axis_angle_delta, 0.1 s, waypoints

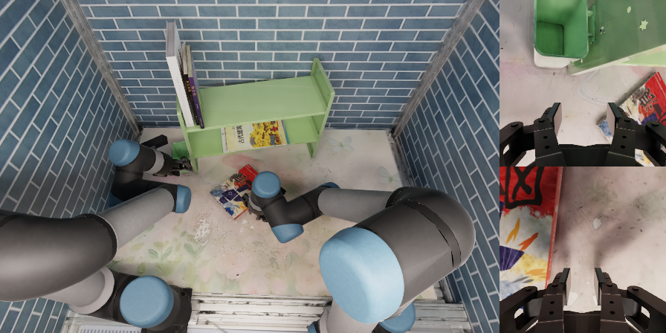R 321 34 38, 14 11 -98, -60 -78 -17, 25. L 444 299 129, 36 -33 -87, 14 -91 40, 47. Camera -113 29 1000, 55 3 -83, 2 -100 -2

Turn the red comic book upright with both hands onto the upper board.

right position: 0.0 0.0 0.0; rotation: -0.88 0.44 0.20 0.5; gripper: 2.4
left position: -0.6 -3.9 -5.5; rotation: -0.45 0.34 0.83 19.4; gripper: 4.7
